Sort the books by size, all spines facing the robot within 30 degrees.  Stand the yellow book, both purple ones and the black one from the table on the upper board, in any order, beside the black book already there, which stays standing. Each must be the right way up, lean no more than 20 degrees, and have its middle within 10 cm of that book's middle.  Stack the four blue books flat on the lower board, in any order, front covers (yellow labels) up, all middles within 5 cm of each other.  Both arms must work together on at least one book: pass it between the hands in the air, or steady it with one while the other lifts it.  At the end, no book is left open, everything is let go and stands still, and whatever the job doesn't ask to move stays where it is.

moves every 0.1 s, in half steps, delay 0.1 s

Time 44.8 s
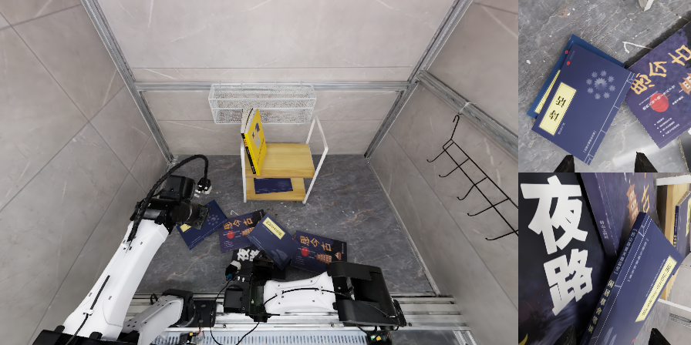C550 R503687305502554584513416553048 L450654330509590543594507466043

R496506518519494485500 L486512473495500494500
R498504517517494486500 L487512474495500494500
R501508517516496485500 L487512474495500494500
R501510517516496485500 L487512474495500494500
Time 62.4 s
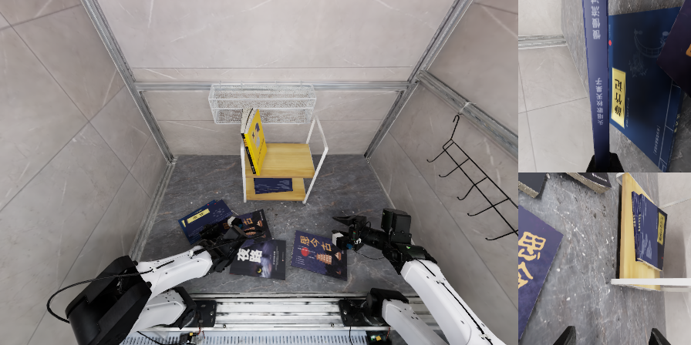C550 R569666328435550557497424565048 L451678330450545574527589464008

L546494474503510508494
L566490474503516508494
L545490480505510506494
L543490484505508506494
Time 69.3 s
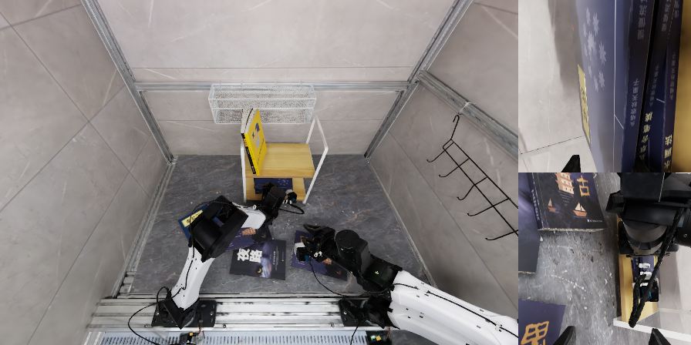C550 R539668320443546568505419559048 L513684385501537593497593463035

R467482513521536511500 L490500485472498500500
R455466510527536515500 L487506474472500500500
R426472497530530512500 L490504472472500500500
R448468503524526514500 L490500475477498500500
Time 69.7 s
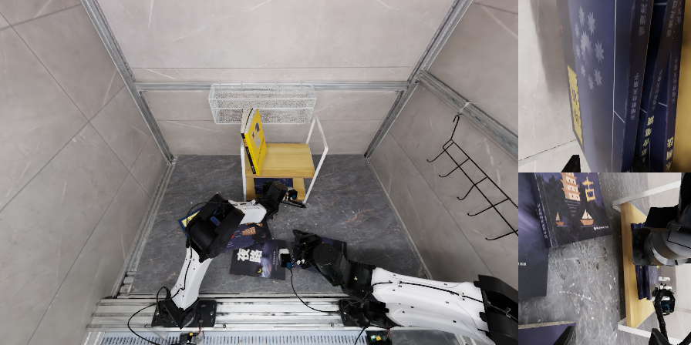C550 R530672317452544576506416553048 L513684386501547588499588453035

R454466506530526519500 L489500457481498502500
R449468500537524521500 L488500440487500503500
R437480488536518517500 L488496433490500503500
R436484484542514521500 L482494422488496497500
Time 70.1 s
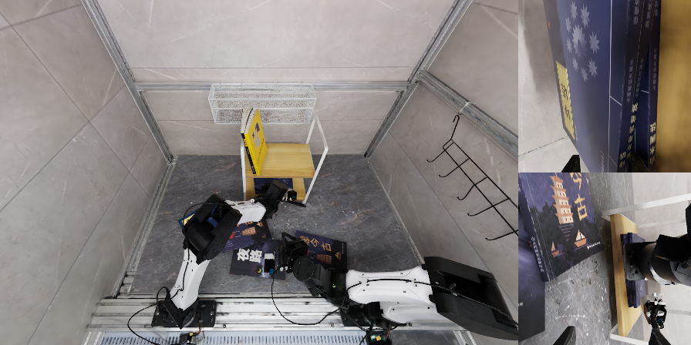C550 R520674316458535584508409542048 L512685382501553585500585447035

R439474487550512527500 L477494416485492491500
R458468492540510527500 L453498412476484483506
R482456496528508526500 L438500412470478475506
R500436503518508529500 L431502412465474469500
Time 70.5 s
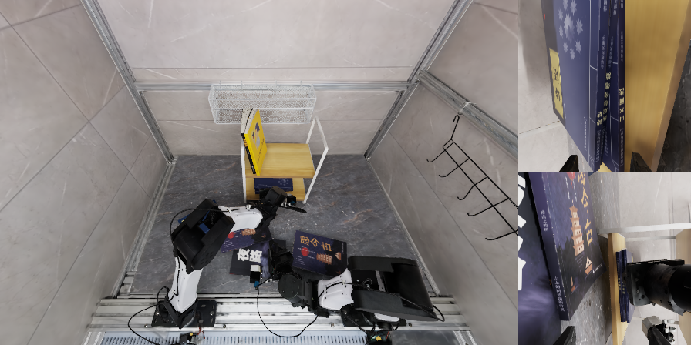C550 R511679313458519589508403525048 L510683373503557582507582443038

R503450500510508523500 L428510409461474467500
R504470499506506513500 L424516410458472467500
R505482496503504508500 L418520409454470468500
R503486498502502506500 L420522408454470468500
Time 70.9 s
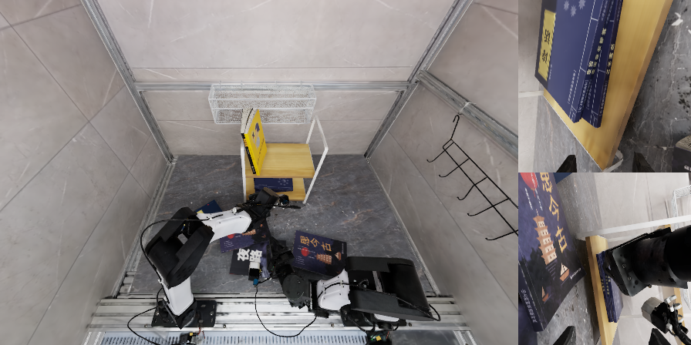C550 R511673314460511591517403519048 L501681363505566575528571436040

R502492496 L421522407454470468500
R502496499 L423526406455470469506
L426526406455470469506
L427526407455470469505
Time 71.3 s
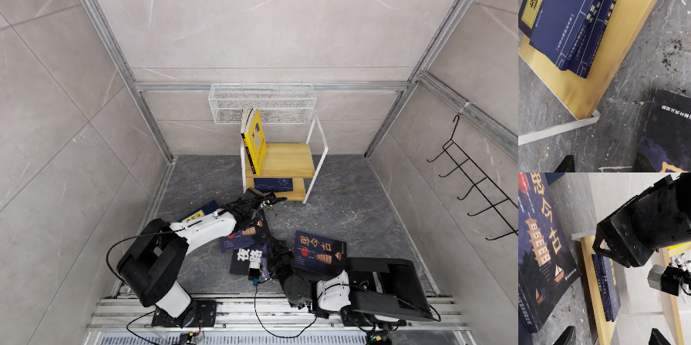C550 R511672314460509591520404518048 L491680355508575566550554432044

L430524408454470468500
L432524408456470466500
L435526408456470466500
L440528407456470466500
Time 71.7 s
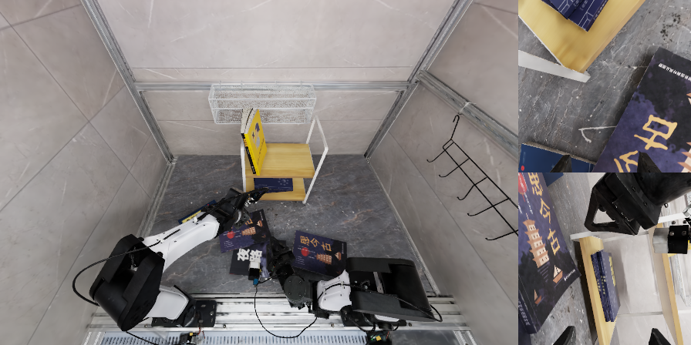C550 R511671314460509591520404518048 L481679347513582556569533436047

R502504499 L444528409456470466500
R502504499 L449530410457472465505
R502504499 L452530410456474464505
R502504499 L458532411457474462505
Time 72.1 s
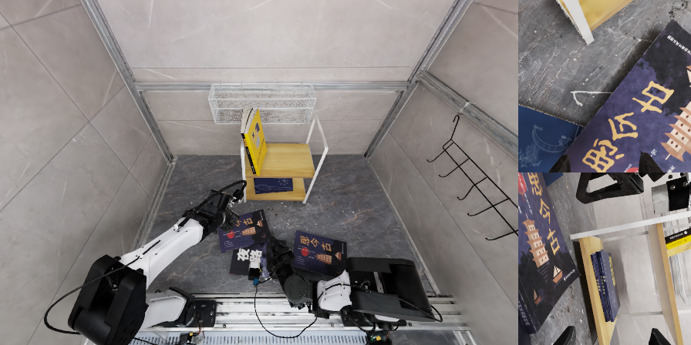C550 R511671314460509591520404518048 L473679341519585549582514444049

R500504500 L465530413456476461500
L472530413457478458500
L476530415458478457500
L483532417458480454500
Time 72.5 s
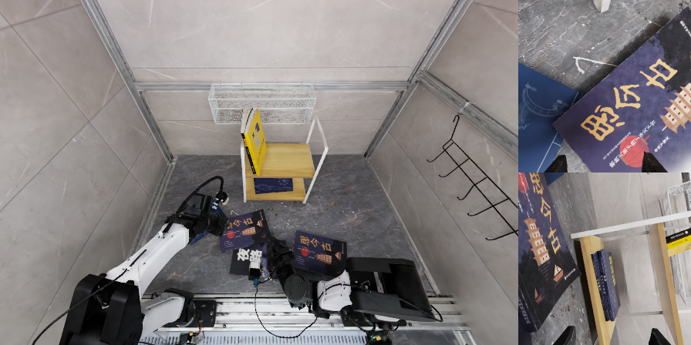C550 R511672314460509591520404518048 L465680335529586542590491458053

L488530417458482454500
L494530421459482451500
L499528422459484451500
L508530423459486448500
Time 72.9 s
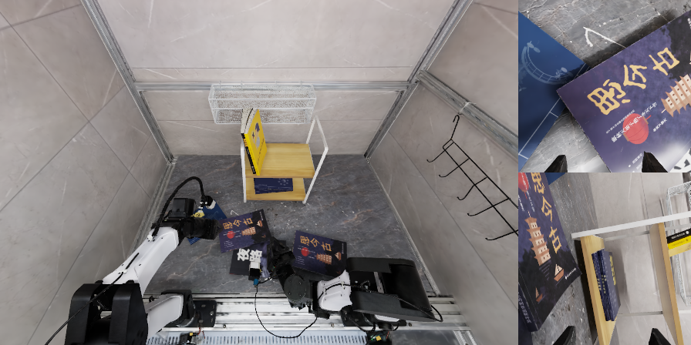C550 R511672314460509591519404518048 L458683330540584537591468473053

L513532423458486447500
L518534422457488445500
L520532425458488444500
L526520436467496455500
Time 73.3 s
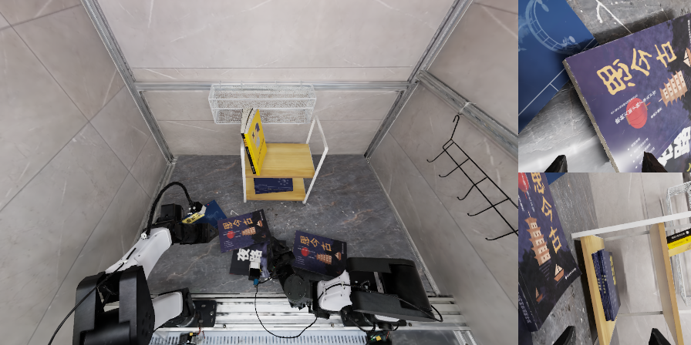C550 R511672314460509591519404518048 L455686326554578533584447489053

L530516438469498458500
L531512442473498460500
L527514441471496460500
L527514441471496460500
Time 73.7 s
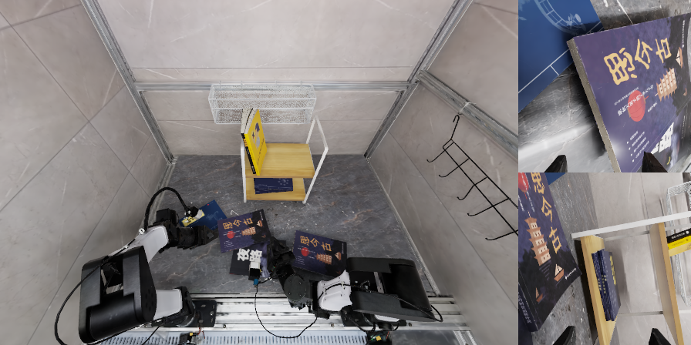C550 R511672314460509591519404518048 L454690323565570529573432500053

L529510444471496460500
L529508444472496458500
L531506445473496463500
L530498448478500469500
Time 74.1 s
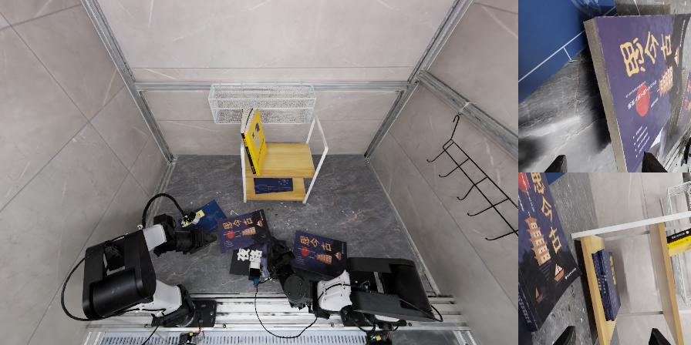C550 R511672314460509591519404518048 L454693321572564527565424507053

L531492452481502476500
L529490456484502480500
L529490459482502481500
L528490458482500481500
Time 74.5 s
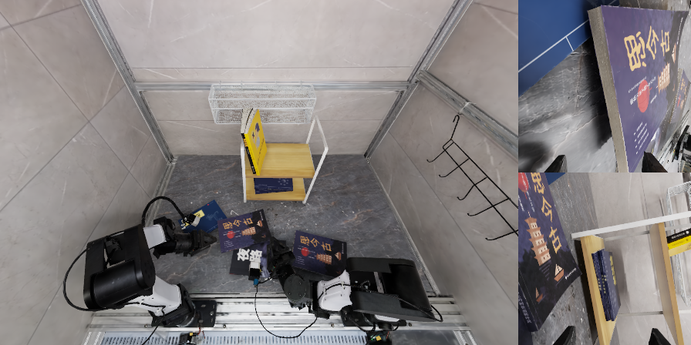C550 R511672314460509591519404518048 L455694320575561526560421509053

L528492458482500481500
L523492461483500485500
L518494471486500488500
L512494480489500493500
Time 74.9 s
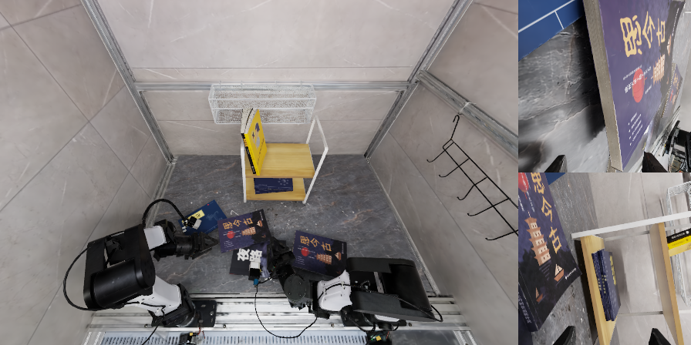C550 R511672314460509591519404518048 L457693317578558524557418512053

L507496487492500496500
L504498492
hold
hold
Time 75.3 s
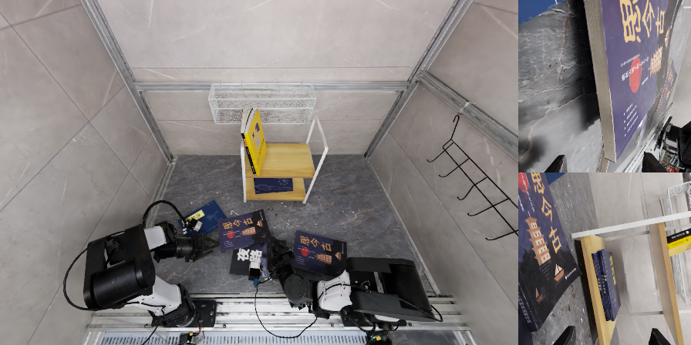C550 R511672314460509591519404518048 L458693314580556521554417516053

hold
hold
L512508506
L525516509
L534518511
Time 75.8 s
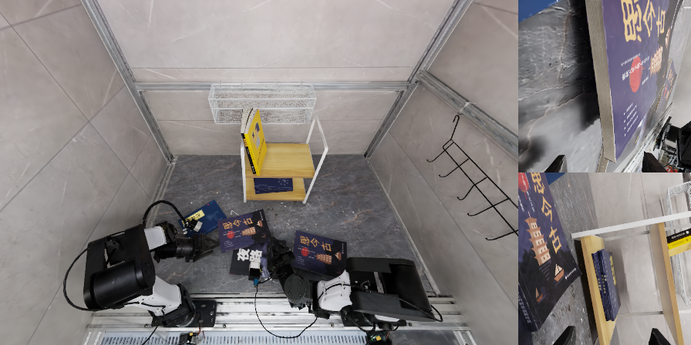C550 R511672314460509591519404518048 L459693314580556521554417516053

L534514517
L531506526506496501500
L529502530507494499500
L531500529507494499500
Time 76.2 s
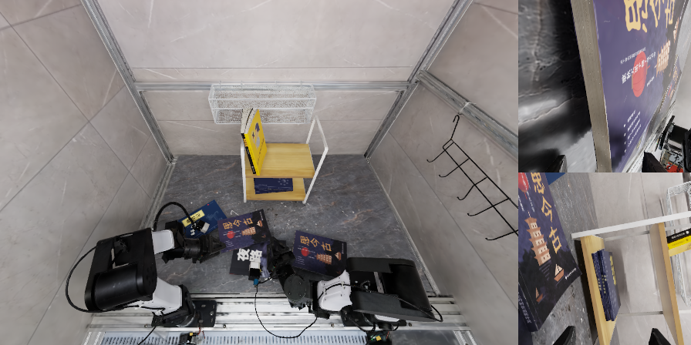C550 R511672314460509591519404518048 L465696314580557519554418516053

L532500528506494501500
L534498530506496501500
L532498531506494501500
L520498528506494501500
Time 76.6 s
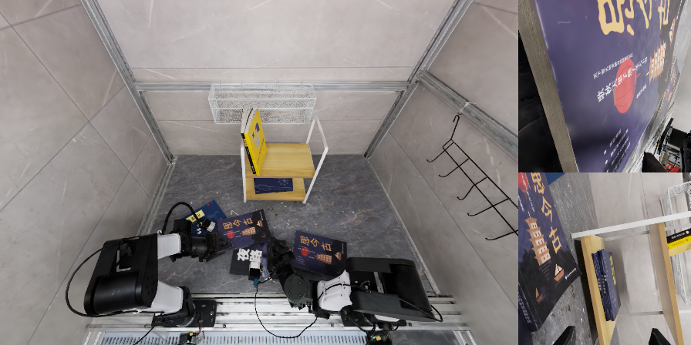C550 R511672314460509591519404518048 L470696315580556519554417516053

L506498523506494501500
L497484522510494490493
L495472517513496477493
L497460512517498466487
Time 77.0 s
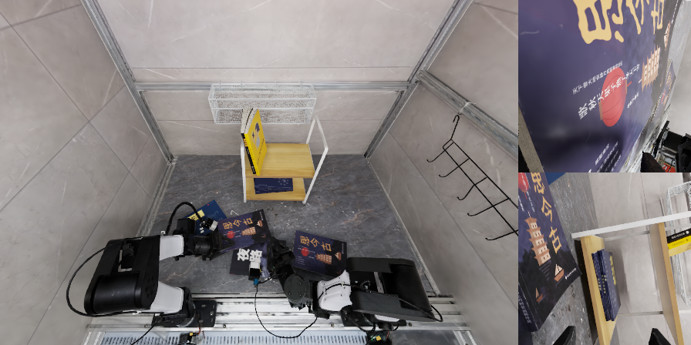C550 R511672314460509591519404518048 L473695317582554520551416517049

L497454510519500460491
L502452503520502454487
L504448502520502451491
L504458502517504464480
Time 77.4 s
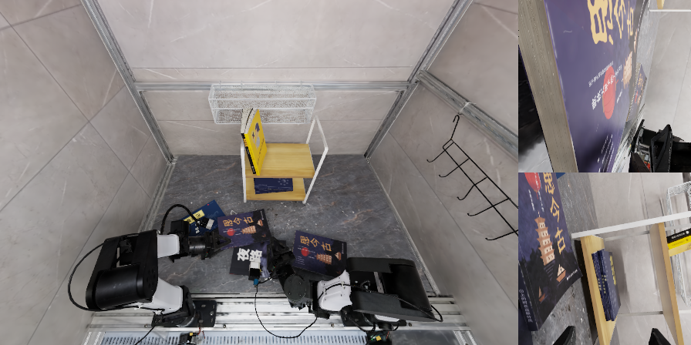C550 R511672314460509591519404518048 L471691318588541525538409515035

L504468502515504478484
L504478505513504487491
L502484509511502491500
L500488510511500494500
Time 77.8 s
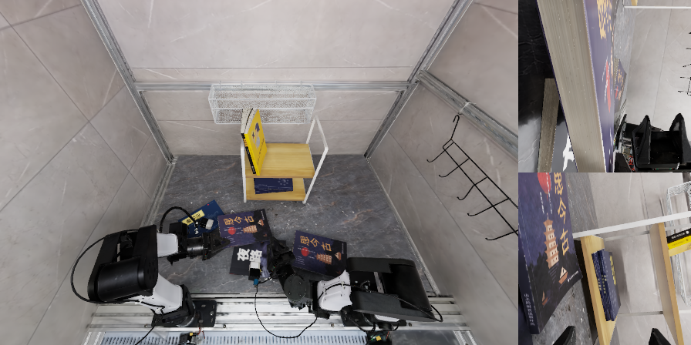C550 R511672314460509591519404518048 L472687317593528525526404511016

L499490511509500495500
L499492508508500497485
L498496507506500498485
L498500507506500501490
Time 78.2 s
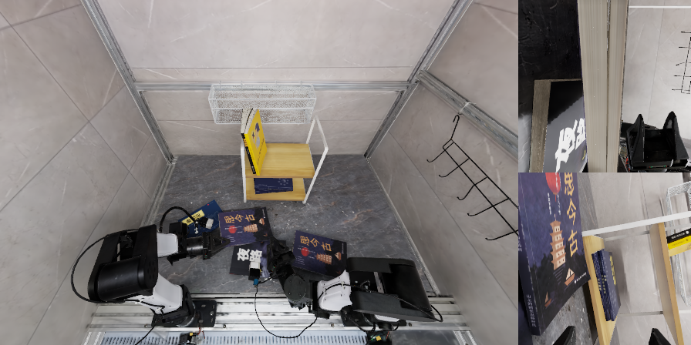C550 R511672314460509591519404518048 L472685317594525525523403510011

L498500507506500501490
L498498507506500501490
L499478506
L500460503
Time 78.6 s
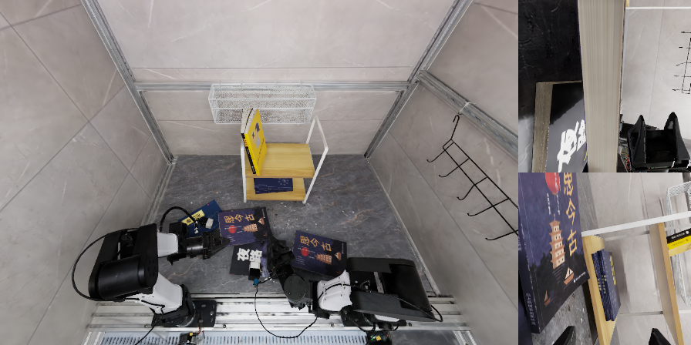C550 R511672314460509591519404518048 L472686317593525526523403509011

L519446508496504498490
L539442510489508496490
L558444515479512493490
L566448519475512491490
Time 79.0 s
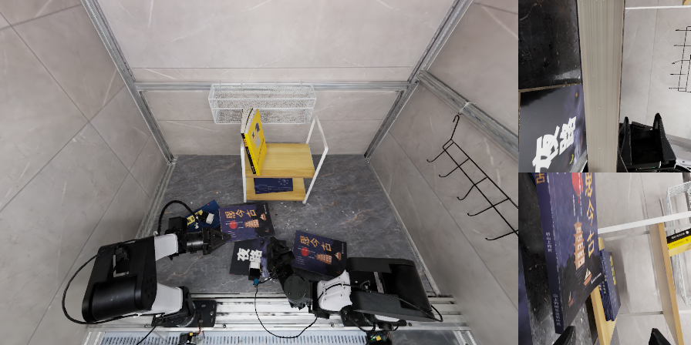C550 R511672314460509591519404518048 L474680319594524525524403506011

L564446529477510493490
L563442534478508495490
L542454531488504497490
L521468524494500499490
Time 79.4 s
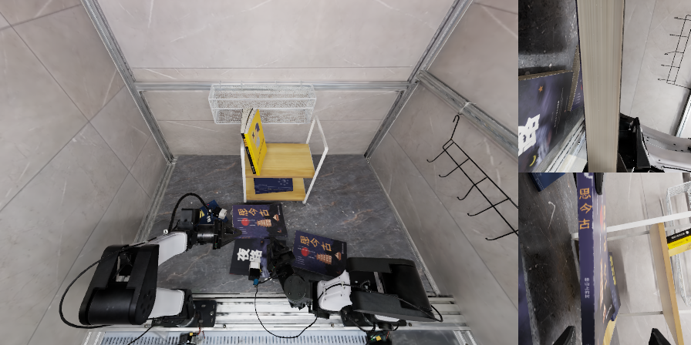C550 R511672314460509591519404518048 L485672321597522512520404517011

L505484516
L504490512
L503490510
L503490510505496503490
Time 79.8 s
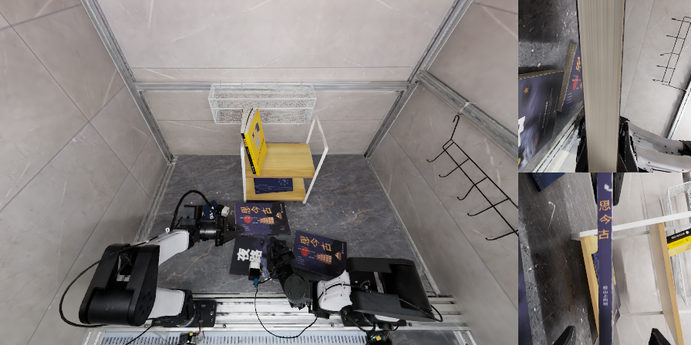C550 R511672314460509591519404518048 L487670322597522511519404521011

L503490510507498502490
L503490508507498502490
L501494504
hold
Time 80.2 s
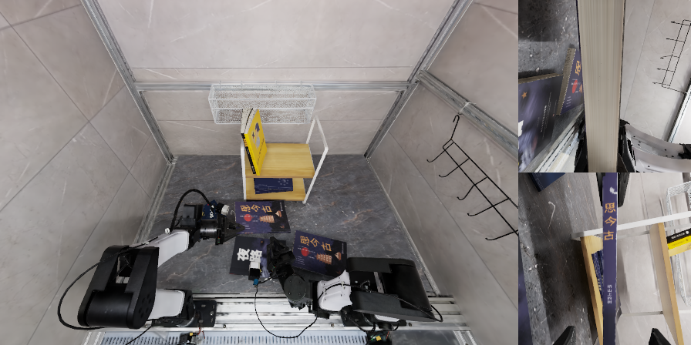C550 R511672314460509591519404518048 L487670323597522512520404520011

hold
hold
hold
R492502522
R481504543
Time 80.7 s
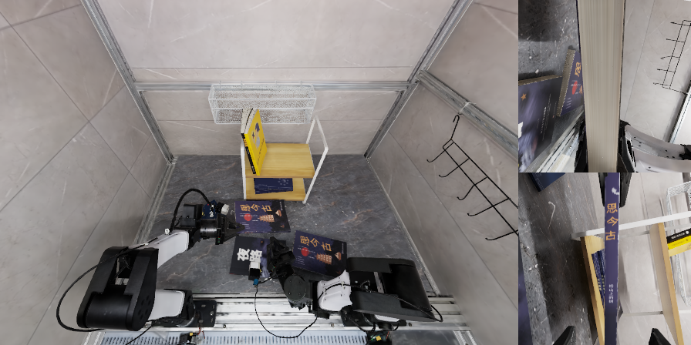C550 R511672314460509591519404518048 L487669324597523513520404520011

R475508558
R473514557
R477516539501494494500
R477512529501492494500
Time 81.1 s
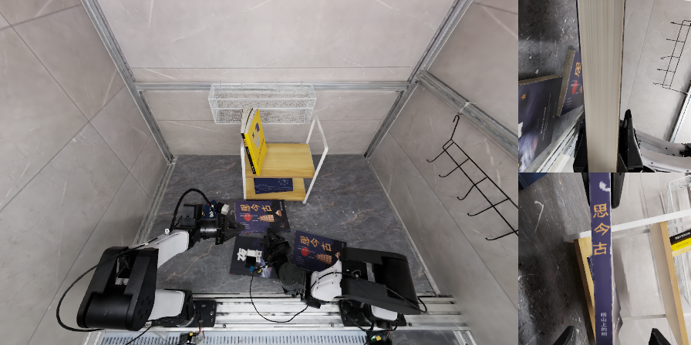C550 R508672323462509592522404518048 L487669324597523513520404520011

R480510523501494494500
R483510524501496494500
R486512521501496494500
R490516516499496493500
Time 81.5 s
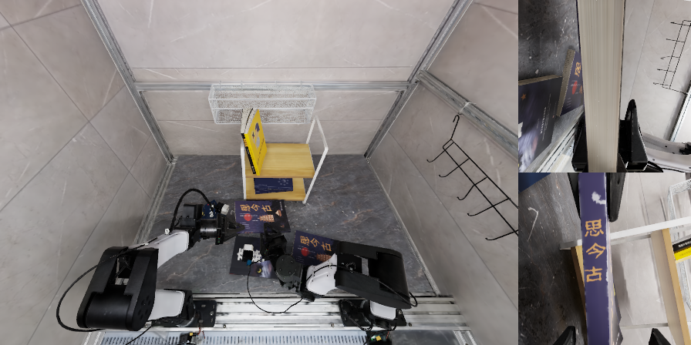C550 R505671327461508592522404518048 L487669324597523513520404520011

R491518515499496493500
R491518515499498493500
R491518517499498493500
R494518512501498492500
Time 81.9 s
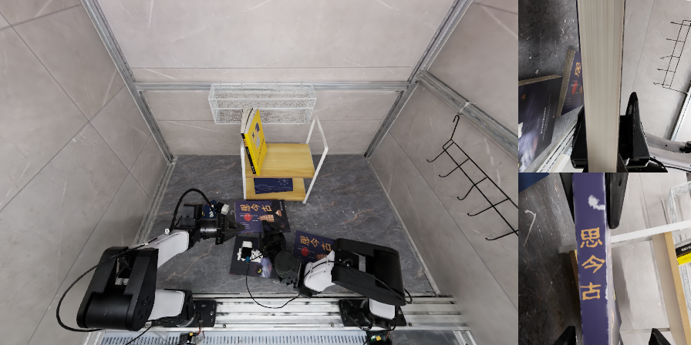C550 R504672330460508591522404518048 L487669324597523513520404519011

R496516508501498492500
R498516501499498493500
R498514501501498494476
R498512501501500494476
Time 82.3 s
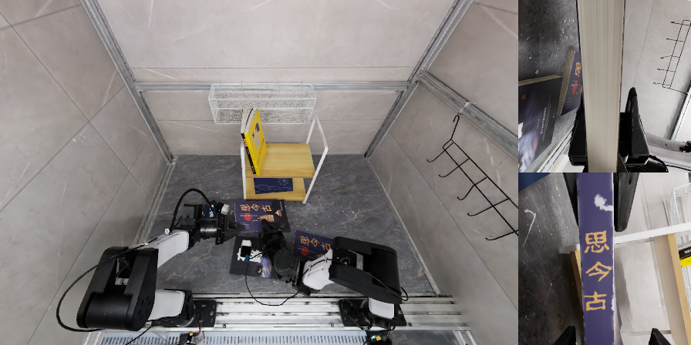C550 R503672331460509591521404518043 L487669324597523513520404519011

R498512501501500494487
R500510500
R501504502
hold
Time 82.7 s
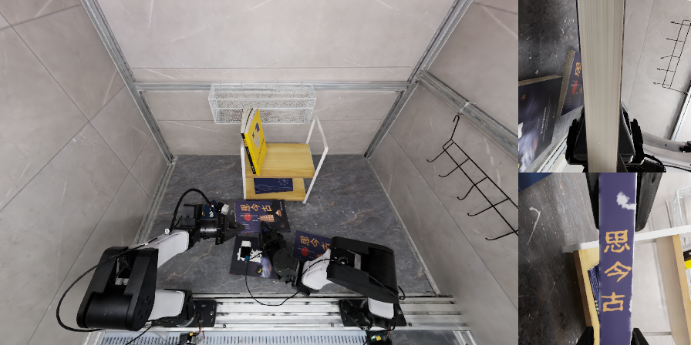C550 R503674331460509591519404518025 L487669324597523513520404519011

R501500502500500500475
R500500500500500500475
R500500500500500500489
R499502498499500498489
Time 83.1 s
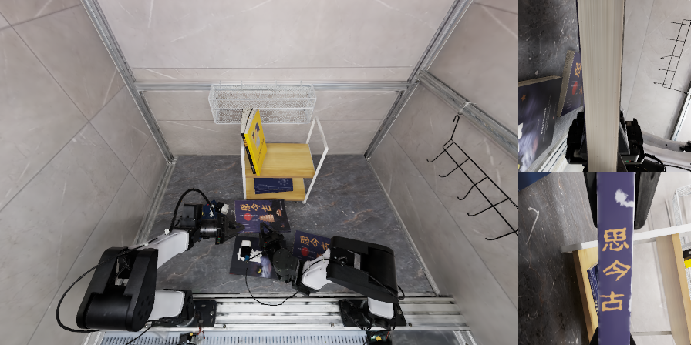C550 R503673331460509591520404518011 L487669324597523513520404518011

R500502500499500498489
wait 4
L502502499497500500514
L502502499497500500512
L502502499499500498532
R500496500 L500502500497500500522
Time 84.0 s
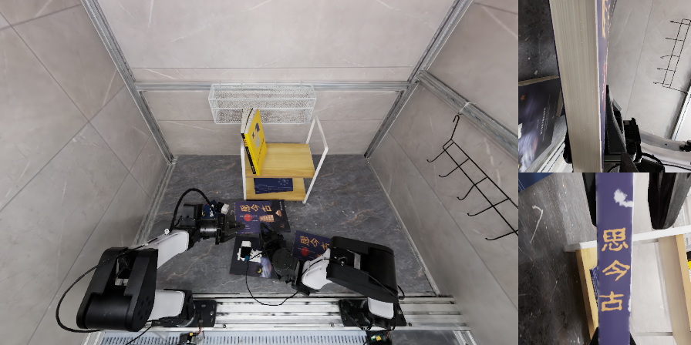C550 R503675331460511591518403519011 L487669324597522513520404518027

R500492500 L500504500497500500512
R498484501503500508490 L499506498
R498484501503500508490 L499506498
R498484501503500508490 L499506498
R498486501503500508490 L473500495
R498486501503500508490 L447494491
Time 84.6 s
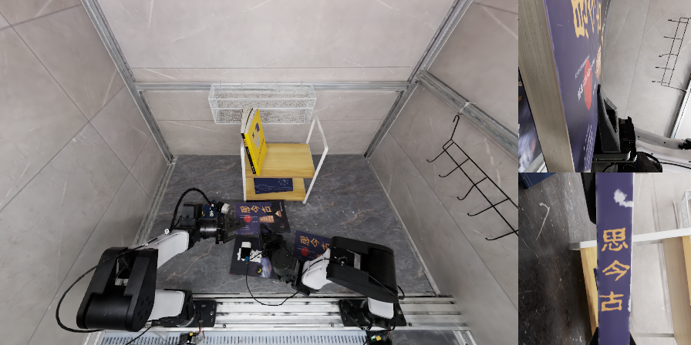C550 R503676331460512591516403520011 L487668324597522512519403517044

R500488500502500506490 L424490488
R500494500 L421492474
R509482505496496518490 L452500456492506499500
R521470511492492532490 L480500449490508497500
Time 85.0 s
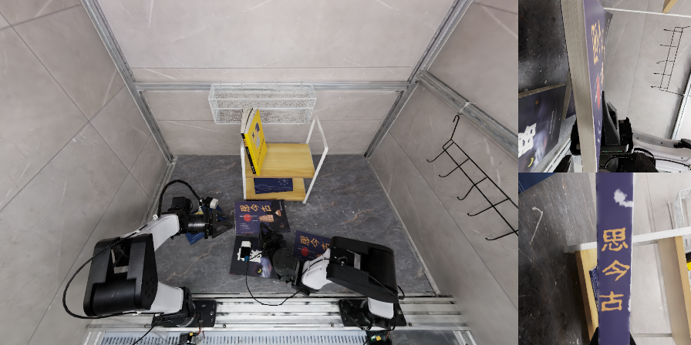C550 R503674331459510591518404519012 L476666328596523516521403515044

R527450515489492547490 L498496456492508496500
R526428513488494556490 L504498469493506498500
R513400507491496563490 L501500482493504498500
R506392501492500565490 L500500487494502499500
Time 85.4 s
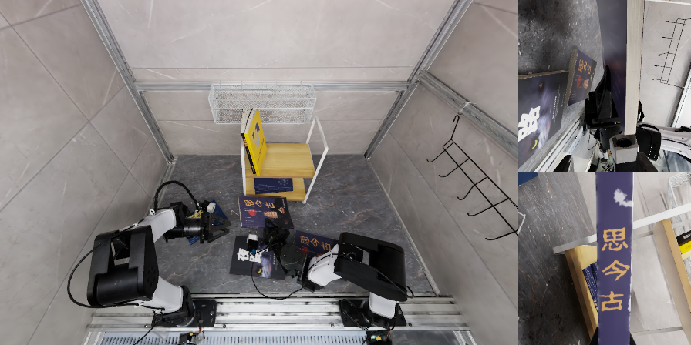C550 R507669334457507590534409523011 L474666323597523513521403516044

R503422498494500548490 L500500490494500499500
R500426500495504542490 L499500493
R496420501495510539490 L501502494
R494414502497512538490 L499502496
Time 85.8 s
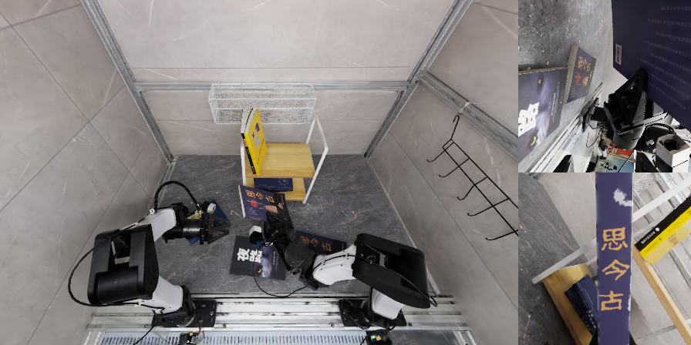C550 R508658335457498590554420524011 L474666322597522512520404517044

R496400501499516541490 L499502496
R493402498500516538490 L499502496
R495416497498516532490 L502502496
R496412498499518534490 L502502496
